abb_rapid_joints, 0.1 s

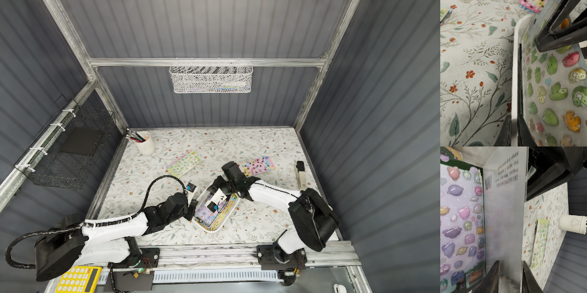R joints 39 86 46 -8 -26 -103, 247 -11 99, 19 71 -67, 39 57 72, 24. L joints -56 70 24 4 -11 -18, 208 61 65, 57 -49 -66, -58 -81 10, 6. Camera -126 -47 876, 64 -1 -77, -2 -100 0
T_ROB_R: MoveAbsJ [38.7,85.7,45.9,-8.4,-25.5,-103.2], vmax, fine, tool0;
T_ROB_R: g_MoveTo 24.4;
T_ROB_L: MoveAbsJ [-55.6,69.7,23.6,4.2,-11.4,-17.6], vmax, fine, tool0;
T_ROB_L: g_MoveTo 6.4;

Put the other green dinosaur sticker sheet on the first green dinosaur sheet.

T_ROB_R: MoveAbsJ [38.8,87.1,44.8,-10.5,-24.3,-104.2], vmax, fine, tool0;
T_ROB_R: g_MoveTo 11.7;
T_ROB_L: MoveAbsJ [-54.9,69.7,23.8,3.9,-13.7,-19.1], vmax, fine, tool0;
T_ROB_L: g_MoveTo 0.0;
